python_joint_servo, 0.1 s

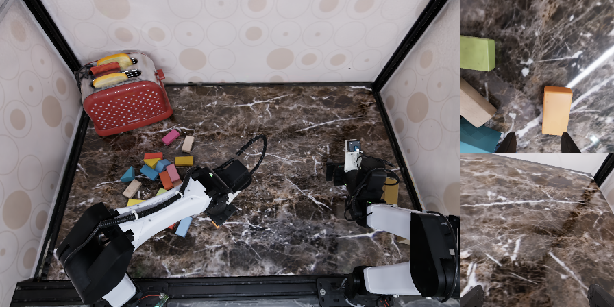R joints -4 88 22 37 3 -11, 376 -343 63, 86 -12 -49, -3 -98 19, 93. L joints -49 99 67 -53 -4 -2, 221 69 57, 11 -2 -99, -72 -69 -6, 39. Camera -13 44 836, 48 -2 -88, -2 -100 1
right.servo_j([-0.063, 1.537, 0.391, 0.638, 0.049, -0.190])
right.gripper.move(0.093)
left.servo_j([-0.852, 1.736, 1.178, -0.928, -0.066, -0.034])
left.gripper.move(0.039)

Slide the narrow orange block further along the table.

left.servo_j([-0.864, 1.744, 1.169, -0.886, -0.008, 0.004])
